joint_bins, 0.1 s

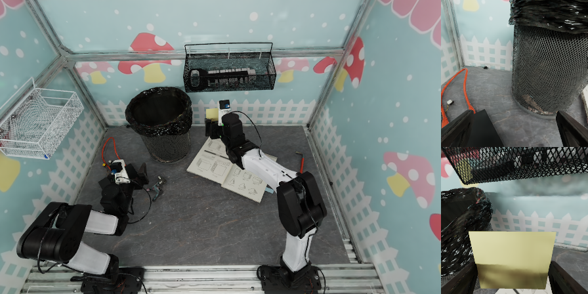R joints 29 106 82 10 6 10, 516 -50 272, 91 35 -24, 32 -94 -15, 74. L joints -6 89 13 73 -7 -6, 374 290 143, 100 2 -7, 3 -99 10, 93. Camera -115 -62 882, 63 -1 -78, -1 -100 0

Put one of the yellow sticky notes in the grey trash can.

129 135 133 141 125 122 183 128 128 128 128 128 128 255
